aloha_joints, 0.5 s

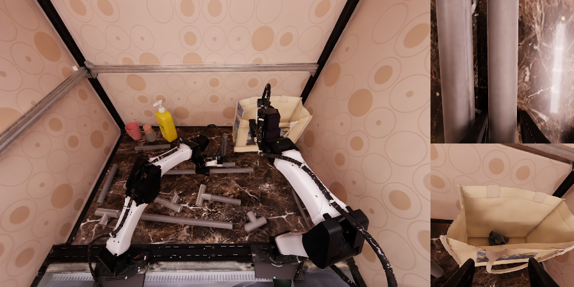R joints 17 81 76 -17 25 -6, 445 -284 333, 90 -24 -35, -16 -95 25, 60. L joints -37 141 117 -54 17 54, 393 -39 15, -2 -36 -93, -100 3 1, 37. Camera -55 -51 795, 64 -4 -77, -6 -100 1
[-0.644, 2.457, 2.036, -0.945, 0.297, 0.941, 0.39, 0.293, 1.411, 1.328, -0.303, 0.441, -0.101, 0.63]

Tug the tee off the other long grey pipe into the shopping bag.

[-0.646, 2.408, 2.030, -0.944, 0.298, 0.938, 0.39, 0.484, 1.189, 0.948, 0.113, 0.515, -0.538, 0.57]
